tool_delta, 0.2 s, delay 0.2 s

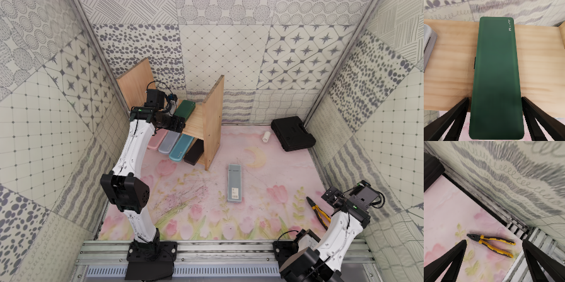R 547 746 276, 50 76 42, 64 0 -77, 92. L -168 596 587, 23 76 61, 94 -1 -33, 87. Camera 898, 0 78 63, 100 -1 0

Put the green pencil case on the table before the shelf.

R500500500500500500500 L499499500500500500496
